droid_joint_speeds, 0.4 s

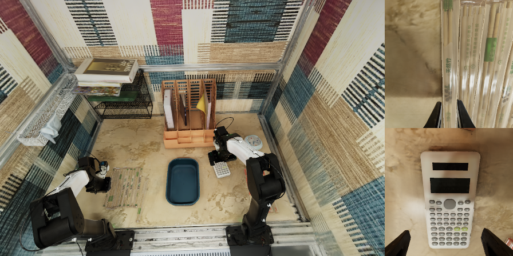R joints 15 103 71 -49 1 2, 347 -217 61, 15 4 -99, 22 -98 0, 91. L joints 21 81 40 -40 4 21, 230 382 29, 16 0 -99, 1 -100 0, 18. Camera -112 -59 915, 63 -1 -77, -3 -100 -1

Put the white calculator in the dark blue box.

[0.00, 0.08, -0.13, 0.22, 0.00, 0.00, 0.00, -0.04, -0.17, 0.35, -0.52, 0.00, -0.04, 0.80]
